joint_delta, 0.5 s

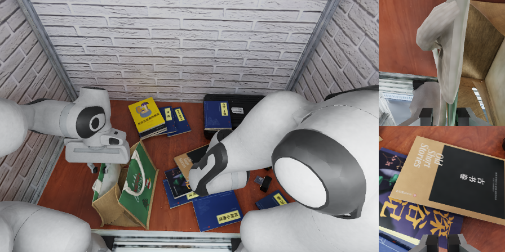R joints -5 -3 40 -172 22 178 15, 296 -145 105, 14 7 -99, 67 -74 4, 8. L joints -12 -26 2 -162 -2 105 31, 225 254 220, -51 6 -86, 5 -99 -9, 22. Camera -115 -40 891, 63 -1 -78, 1 -100 3

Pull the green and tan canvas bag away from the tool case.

R500500500500500499500502 L524451544466497520553492
